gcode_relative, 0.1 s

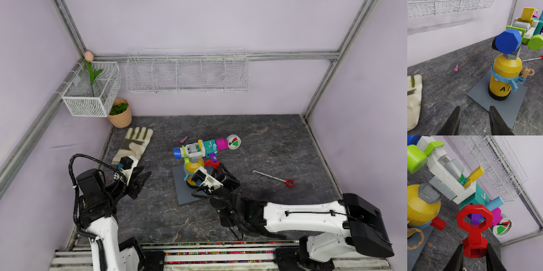R 248 5 258, 98 10 -15, 18 -61 77, 28. L 255 271 229, 76 -58 -30, -61 -79 -1, 32. Camera -110 67 878, 63 -2 -77, -2 -100 0

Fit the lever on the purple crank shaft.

T1 G91 G1 X-0.3 Y0.0 Z-0.6 A0.0 B0.0 C0.0 S0.0
T2 G91 G1 X0.0 Y0.0 Z0.0 A0.0 B0.0 C0.0 S32.1
